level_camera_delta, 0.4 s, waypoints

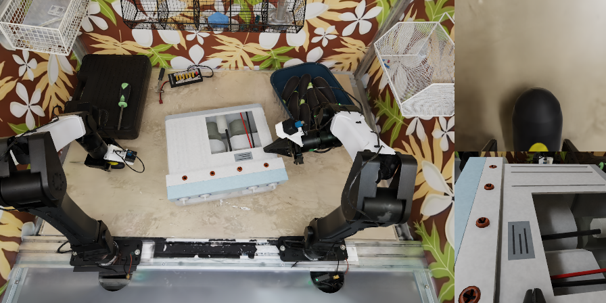R 126 653 361, -93 37 -4, -5 -3 100, 0. L -395 816 394, 0 100 0, -11 0 -99, 46. Camera 834, 1 88 48, 100 -1 0

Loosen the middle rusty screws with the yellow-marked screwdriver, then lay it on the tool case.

R505517493497498492500 L500506496499499501499
